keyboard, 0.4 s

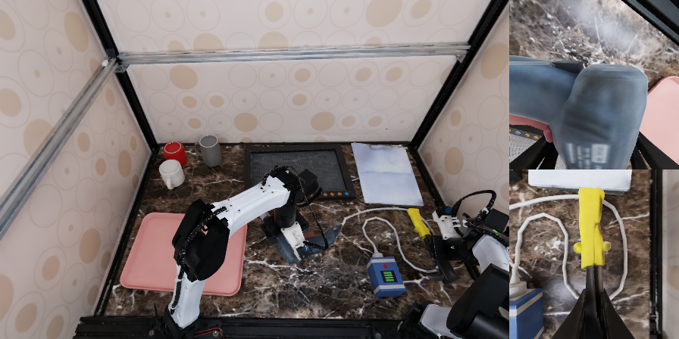R 517 804 362, -1 90 44, 100 2 -1, 19. L 65 758 377, 3 99 -10, -89 -1 -45, 77. Camera 877, -2 76 65, 100 3 0

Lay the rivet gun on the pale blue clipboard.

R> a1 f2 s1 x19 L> x41
